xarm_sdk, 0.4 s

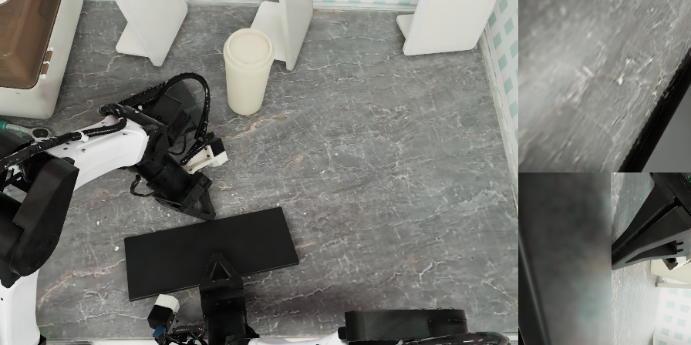R 150 6 48, 90 11 -43, 42 8 90, 44. L 260 31 10, -36 -58 -73, -39 -61 69, 0. Camera -1 -1 851, 38 -7 -92, -1 -100 7
right.set_servo_cartesian([149.9, 6.2, 48.3, 115.3, 1.6, 97.7])
right.set_gripper_position(401)
left.set_servo_cartesian([259.6, 31.2, 10.2, 136.5, -0.2, -32.0])
left.set_gripper_position(0)

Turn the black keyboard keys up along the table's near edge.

right.set_servo_cartesian([146.2, 8.9, 44.5, 116.7, 1.2, 98.2])
right.set_gripper_position(398)
left.set_servo_cartesian([257.6, 31.0, 11.1, 135.6, 0.4, -32.0])
